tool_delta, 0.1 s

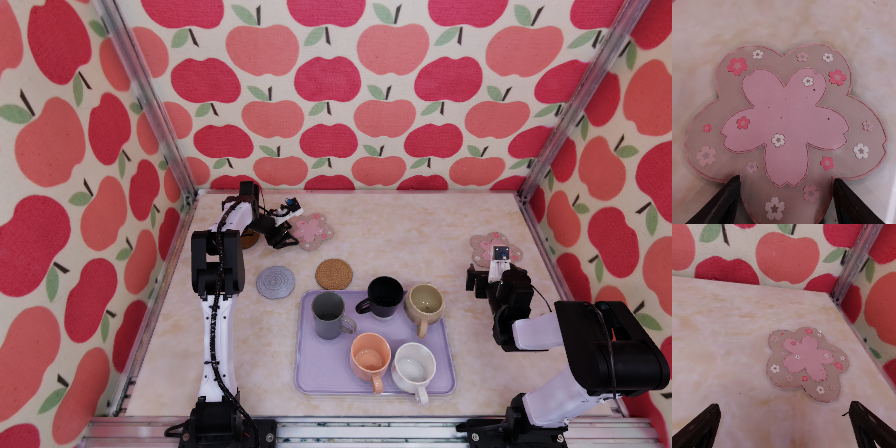R 414 790 508, 20 35 92, 97 -18 -14, 93. L -140 865 683, 64 73 25, 41 -5 -91, 66. Camera 882, 0 77 64, 100 0 0

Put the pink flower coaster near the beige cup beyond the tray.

R500500500 L513491483503507503495
